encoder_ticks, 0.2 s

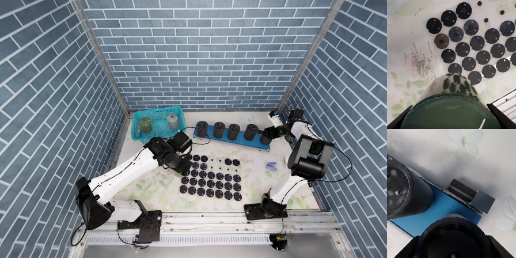R joints -28 100 74 -36 -23 -37, 403 -438 124, 54 16 -83, 26 -97 -2, 69. L joints -51 75 73 -70 -4 -15, 185 101 202, 25 -17 -95, -58 -82 0, 78. Camera -154 53 883, 63 -3 -78, -6 -100 -1
1730,3190,2888,1638,1787,1629,69,1470,2907,2880,1253,1998,1881,78

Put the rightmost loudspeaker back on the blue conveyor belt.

1723,3192,2901,1644,1771,1629,57,1470,2907,2880,1253,1998,1881,66
